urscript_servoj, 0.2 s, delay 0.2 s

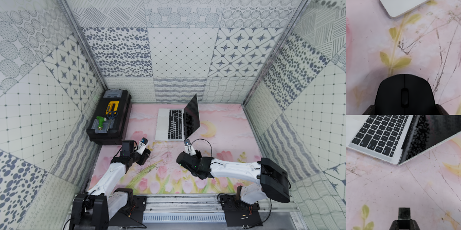R joints 65 87 51 -25 45 34, 247 -47 115, 78 3 -63, 22 -95 23, 13. L joints -5 61 25 -19 16 24, 261 238 58, 52 -33 -79, -54 -84 0, 56. Camera -105 61 907, 63 -1 -78, -1 -100 0
servoj([1.1318, 1.5165, 0.8894, -0.4314, 0.7870, 0.5912]) # right
rq_move(218) # right
servoj([-0.0876, 1.0653, 0.4429, -0.3295, 0.2807, 0.4172]) # left
rq_move(98) # left

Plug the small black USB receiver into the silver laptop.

rq_move(255) # right
servoj([-0.0521, 1.2032, 0.4772, -0.2142, 0.3325, 0.4541]) # left
rq_move(213) # left
